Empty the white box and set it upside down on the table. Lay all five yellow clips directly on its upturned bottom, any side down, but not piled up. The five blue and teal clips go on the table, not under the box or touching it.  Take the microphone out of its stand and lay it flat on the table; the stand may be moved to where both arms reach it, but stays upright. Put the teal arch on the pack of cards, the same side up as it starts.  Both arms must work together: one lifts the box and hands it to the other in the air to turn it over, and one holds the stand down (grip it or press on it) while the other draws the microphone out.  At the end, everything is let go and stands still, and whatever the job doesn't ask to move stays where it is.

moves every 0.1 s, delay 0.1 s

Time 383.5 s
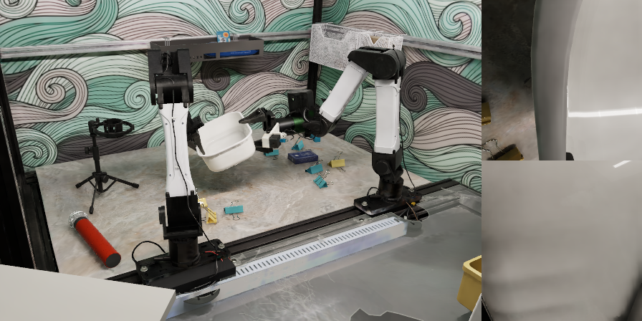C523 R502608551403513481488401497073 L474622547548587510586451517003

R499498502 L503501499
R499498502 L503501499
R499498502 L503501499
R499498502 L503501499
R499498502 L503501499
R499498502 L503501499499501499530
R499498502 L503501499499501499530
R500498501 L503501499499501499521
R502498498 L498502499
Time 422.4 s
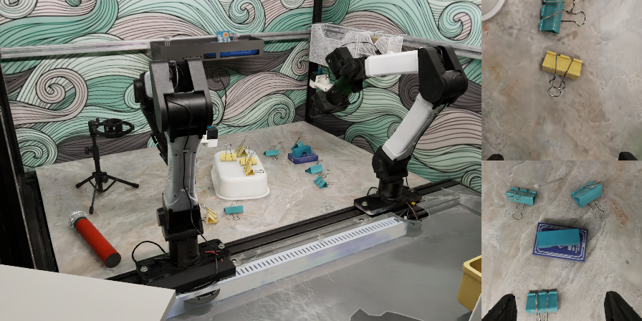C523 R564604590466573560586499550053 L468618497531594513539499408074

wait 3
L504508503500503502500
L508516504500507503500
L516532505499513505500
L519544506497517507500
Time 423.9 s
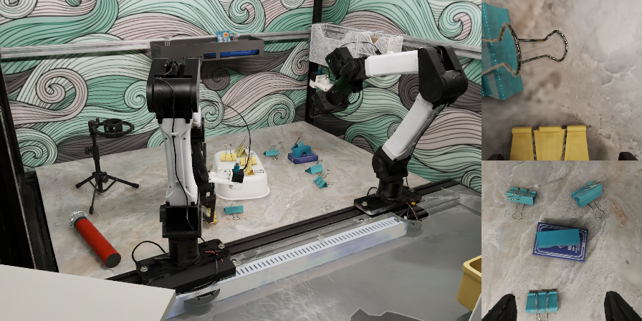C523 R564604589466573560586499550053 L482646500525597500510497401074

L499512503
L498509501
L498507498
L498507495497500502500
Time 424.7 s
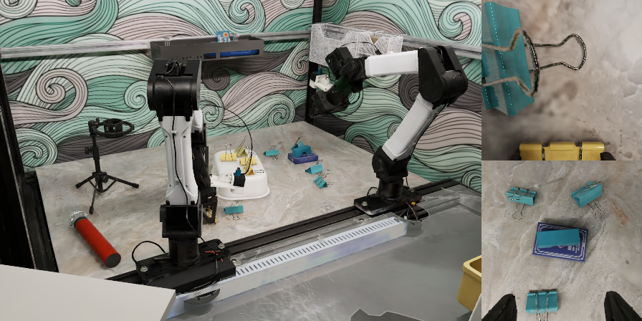C523 R564604589466573560586499550053 L482649502525597503511500401049

L498505495498500501490
L498505495498500501489
L498505495
L498505495
L496492497
L493478499499500501490
L497458511499496501490
L503439526502492501490
L510428538502487501490
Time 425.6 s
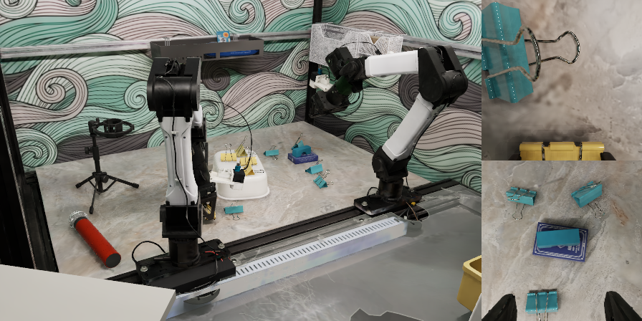C523 R564604590466573560586499550053 L481643504524597502513499401049

L514428537500484501490
L518438538496482501490
L519451542494480501490
L521468548493479501490
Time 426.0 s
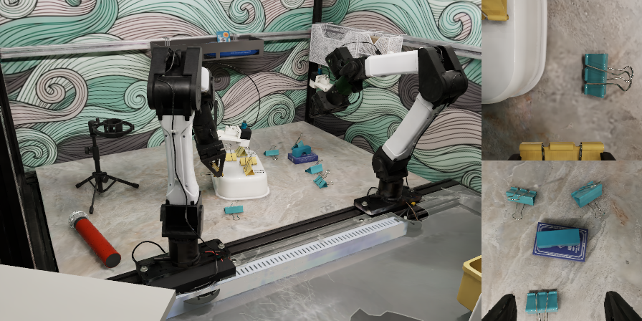C523 R564604590466573560586499550053 L487621520522597510525505403049

L522477554494479501490
L519483548496481501490
L515486542497484501490
L507489522498488501490
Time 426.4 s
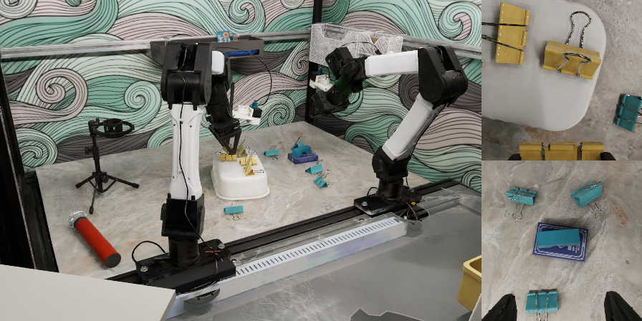C523 R564604590466573560586499550053 L494615537520598510539501408049

L502491509499493501490
L499494500499496501490
L499494500
L500494503
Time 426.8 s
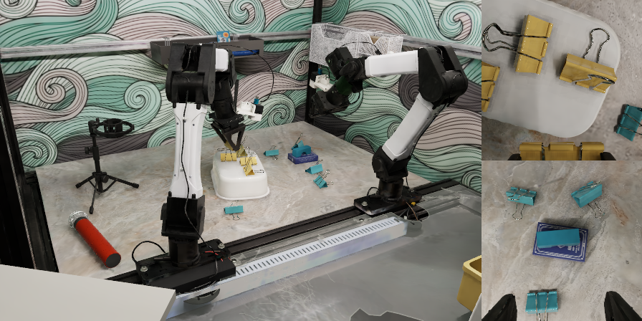C523 R564604589466573560586499550053 L495614542518598508548499412049

L500494504
L501494504
L501497503
L500499501
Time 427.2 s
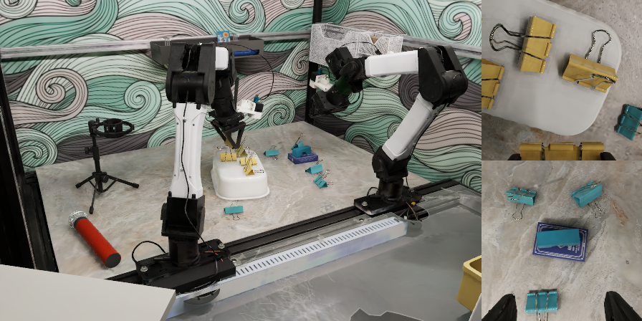C523 R564604589466573560586499550053 L495613542518598509548500413049

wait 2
L499509502500502500490
L498517504500505500490
L497529506500508500490
L496539506500510500490
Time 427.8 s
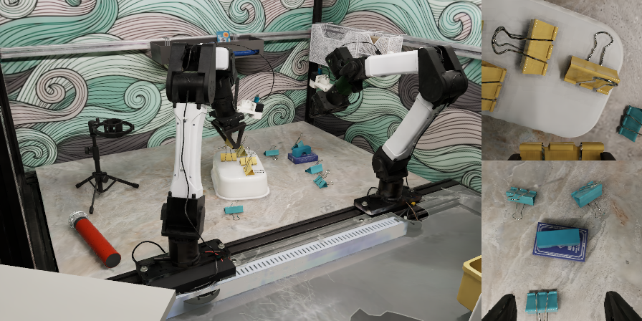C523 R564604589466573560586499550053 L496614543517598509547500412049

L497542504499508500490
L497540504500505499490
L498534505501503499490
L499530504502502499490
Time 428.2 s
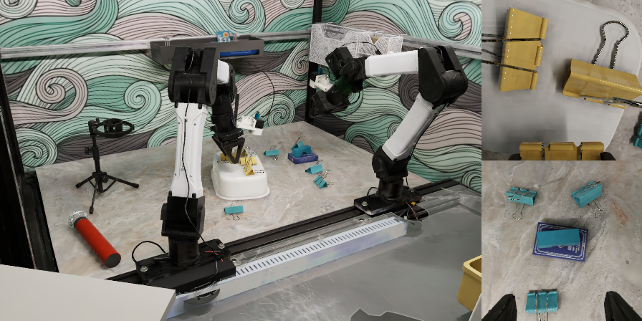C523 R564604589466573560586499550053 L495626543517598505541498409049

L499524504502502498490
L499519503
L499512503
L498508501
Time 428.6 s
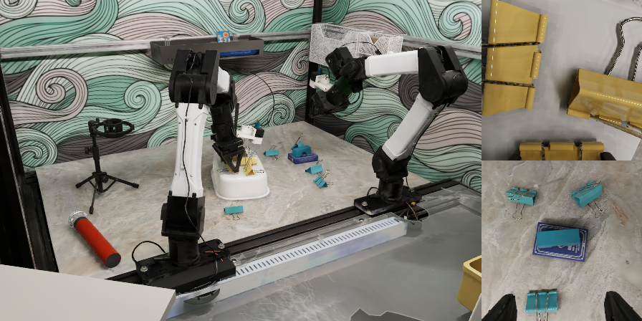C523 R564604589466573560586499550053 L495632544517598506540499409049

L498507499
L498507498
L498507497499501499514
L498507497499501499513
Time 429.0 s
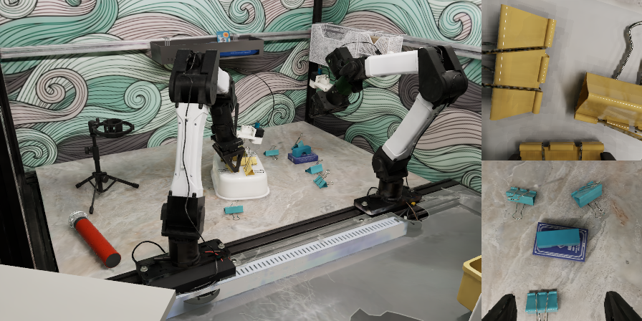C523 R564604589466573560586499550053 L495632545517598508540500408050

L498506496499501499510
L500503498
L501502498
L501502498
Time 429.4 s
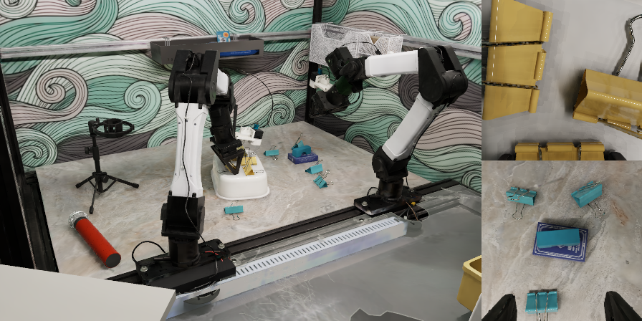C523 R564604589466573560586499550053 L495633545518598507540499408061

L501502498
L500502498
L500489499
L501476499501500499500
L501453498
L501431499503498498500
L498425484515486489500
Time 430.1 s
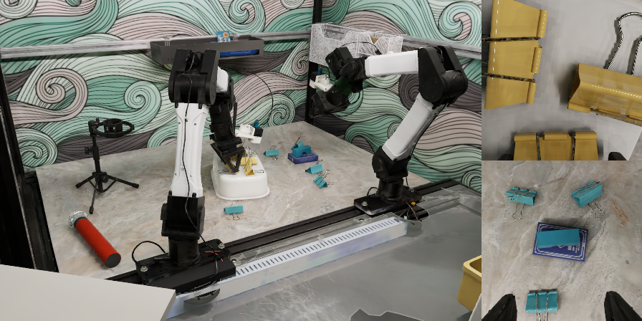C523 R564604589466573560586499550053 L495629544518598506539498408061

L494429464524473480500
L491438446531462472513
L494441457539456467513
L498444471544453464507
